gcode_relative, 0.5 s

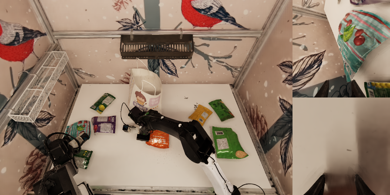R 336 73 18, 15 15 -98, 98 -10 14, 49. L 276 468 81, 79 38 -48, -34 -38 -86, 36. Camera -120 22 909, 64 3 -77, 2 -100 -2

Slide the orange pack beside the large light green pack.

T1 G91 G1 X-10.7 Y-86.6 Z0.1 A2.3 B0.7 C0.3 S50.5
T2 G91 G1 X0.2 Y0.0 Z-3.4 A-0.3 B0.2 C0.0 S35.6
